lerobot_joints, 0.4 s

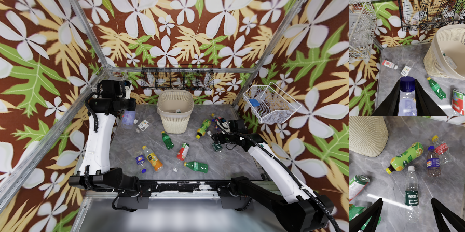R joints 10 64 55 -47 -4 -5, 285 -238 169, 53 16 -84, 28 -96 0, 95. L joints 2 88 111 -64 5 7, 393 310 367, 74 -4 -67, -10 -99 -6, 29. Camera -48 64 797, 63 0 -78, 0 -100 0
{"right_j1.pos": 9.6, "right_j2.pos": 64.3, "right_j3.pos": 55.0, "right_j4.pos": -46.7, "right_j5.pos": -4.4, "right_j6.pos": -5.2, "right_grip.pos": 99, "left_j1.pos": 2.2, "left_j2.pos": 87.7, "left_j3.pos": 110.7, "left_j4.pos": -64.3, "left_j5.pos": 4.5, "left_j6.pos": 7.4, "left_grip.pos": 30}

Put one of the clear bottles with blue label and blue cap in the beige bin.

{"right_j1.pos": 3.7, "right_j2.pos": 63.9, "right_j3.pos": 48.2, "right_j4.pos": -47.8, "right_j5.pos": -6.8, "right_j6.pos": -10.8, "right_grip.pos": 100, "left_j1.pos": -5.0, "left_j2.pos": 96.0, "left_j3.pos": 127.2, "left_j4.pos": -65.3, "left_j5.pos": 1.8, "left_j6.pos": -3.6, "left_grip.pos": 0}
